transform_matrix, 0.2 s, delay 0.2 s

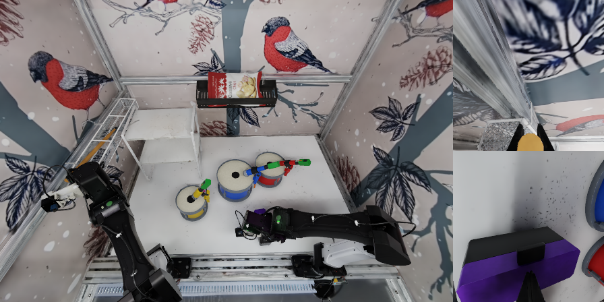R 134 -85 93, 39 4 -92, 91 13 39, 0. L 217 560 380, 46 88 -10, 21 0 98, 13. Camera -124 59 879, 65 -1 -76, -1 -100 0
right matrix: -0.140 0.911 0.387 0.134 0.990 0.135 0.039 -0.085 -0.016 0.389 -0.921 0.093; gripper: 0.000
left matrix: -0.864 0.213 0.456 0.217 0.466 0.000 0.885 0.560 0.188 0.977 -0.099 0.380; gripper: 0.013

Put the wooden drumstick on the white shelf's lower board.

right matrix: -0.131 0.901 0.413 0.133 0.991 0.131 0.029 -0.086 -0.028 0.413 -0.910 0.112
left matrix: -0.864 0.214 0.456 0.217 0.467 0.003 0.884 0.560 0.188 0.977 -0.103 0.380; gripper: 0.000
